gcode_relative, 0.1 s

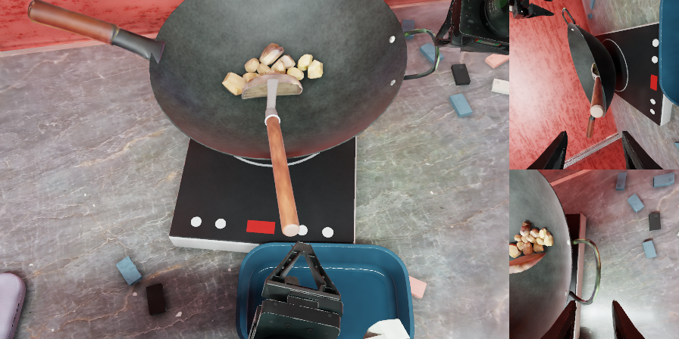R 487 -211 234, 41 27 -87, 0 -96 -30, 32. L 152 4 263, 92 -8 -38, -35 22 -91, 49. Camera 12 5 725, 49 9 -87, 4 -100 -8

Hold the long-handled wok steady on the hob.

T1 G91 G1 X0.0 Y0.2 Z-0.6 A0.0 B-0.1 C0.0 S33.0
T2 G91 G1 X0.0 Y0.0 Z0.0 A0.0 B0.0 C0.0 S50.3
